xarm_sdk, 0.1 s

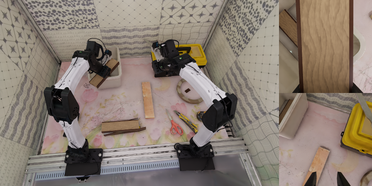R 412 -106 274, 60 28 -74, 42 -91 -1, 31. L 443 197 193, 38 -19 -91, -56 -83 -6, 60. Camera -158 9 920, 52 -2 -85, -4 -100 0
right.set_servo_cartesian([412.0, -106.0, 273.8, -179.4, -41.9, 24.4])
right.set_gripper_position(283)
left.set_servo_cartesian([443.0, 197.5, 192.7, -176.3, -24.7, -35.7])
left.set_gripper_position(551)

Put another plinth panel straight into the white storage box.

right.set_servo_cartesian([412.0, -106.0, 274.0, -179.4, -41.9, 24.4])
right.set_gripper_position(287)
left.set_servo_cartesian([476.8, 213.7, 205.3, -175.2, -26.8, -28.7])
left.set_gripper_position(172)
